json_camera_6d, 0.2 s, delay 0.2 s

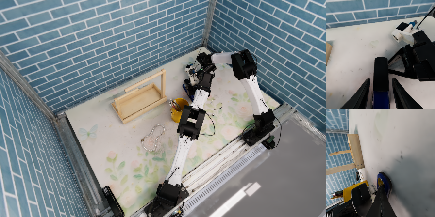R 162 -155 1235, -75 62 22, 47 28 84, 0. L 164 -140 1184, -31 -27 91, 92 -31 22, 43. Camera 934, 0 -58 -81
{"right": {"position": [0.162, -0.155, 1.235], "rotation": [-0.461, -0.732, 0.501, 0.470, 0.277, 0.838], "gripper": 0.000}, "left": {"position": [0.164, -0.140, 1.184], "rotation": [-0.228, -0.910, -0.346, 0.924, -0.314, 0.218], "gripper": 0.043}}

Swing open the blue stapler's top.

{"right": {"position": [0.165, -0.143, 1.243], "rotation": [-0.469, -0.712, 0.522, 0.507, 0.267, 0.819], "gripper": 0.000}, "left": {"position": [0.164, -0.135, 1.192], "rotation": [-0.214, -0.915, -0.341, 0.925, -0.302, 0.231], "gripper": 0.043}}
